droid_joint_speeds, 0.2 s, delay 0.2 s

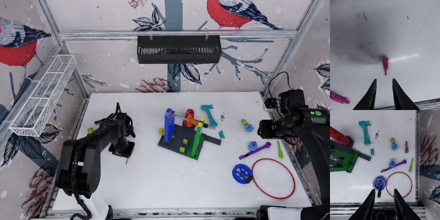R joints -4 74 82 -72 -1 -4, 287 -322 250, 42 0 -91, 0 -100 0, 39. L joints -7 99 63 -53 2 6, 297 260 49, 1 -1 -100, -24 -97 0, 32. Camera -126 71 876, 65 0 -76, -1 -100 0

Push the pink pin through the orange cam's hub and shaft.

[0.00, 0.00, 0.00, 0.00, 0.00, 0.00, 0.57, 0.03, -0.05, -0.27, 0.32, 0.02, -0.05, 0.66]
